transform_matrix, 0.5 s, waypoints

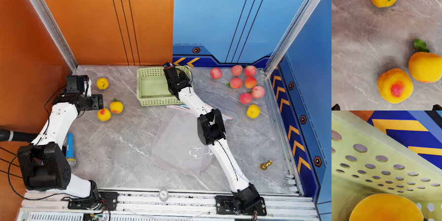R 644 -59 45, 80 -19 -56, 23 -78 59, 58. L 395 350 155, 54 6 -84, 12 -99 0, 82. Camera -99 -11 933, 51 3 -86, 3 -100 -1
right matrix: 0.550 0.226 0.804 0.644 0.599 -0.778 -0.191 -0.059 0.582 0.587 -0.563 0.045; gripper: 0.058
left matrix: 0.834 0.120 0.539 0.395 0.102 -0.993 0.064 0.350 0.542 0.001 -0.840 0.155; gripper: 0.082

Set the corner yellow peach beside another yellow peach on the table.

right matrix: 0.509 0.183 0.841 0.641 0.575 -0.800 -0.174 -0.059 0.640 0.572 -0.513 0.111; gripper: 0.053
